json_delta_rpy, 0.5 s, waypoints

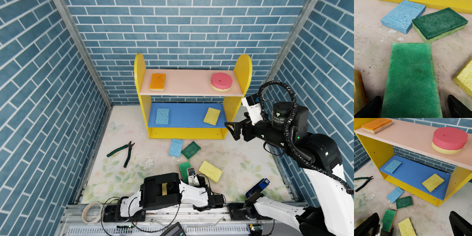R 239 -174 445, 78 41 -48, 47 -88 0, 93. L 158 -20 23, 79 19 -58, 25 -97 2, 89. Camera -118 59 894, 63 -1 -77, -1 -100 0

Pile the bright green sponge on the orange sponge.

{"left": {"position": {"x": 3.3, "y": 1.0, "z": -9.7}, "rotation": {"roll": 0.7, "pitch": -0.2, "yaw": 0.4}, "grip": 0.94}}
